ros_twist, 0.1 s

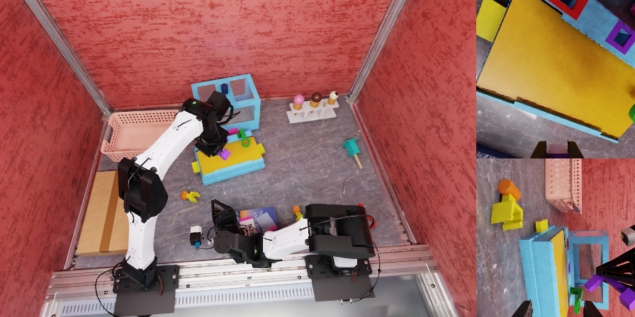R 184 75 111, 87 43 -24, 27 -1 96, 35. L 375 61 150, 14 -11 -98, 70 -69 18, 13. Camera -119 4 887, 53 -1 -85, -6 -100 -2

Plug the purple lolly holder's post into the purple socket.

right_twist: {linear: {x: 0.000, y: 0.000, z: 0.000}, angular: {x: 0.00, y: 0.00, z: 0.00}}
right_gripper: {position: 0.036}
left_twist: {linear: {x: 0.140, y: -0.052, z: -0.003}, angular: {x: 0.66, y: -0.71, z: -0.65}}
left_gripper: {position: 0.000}
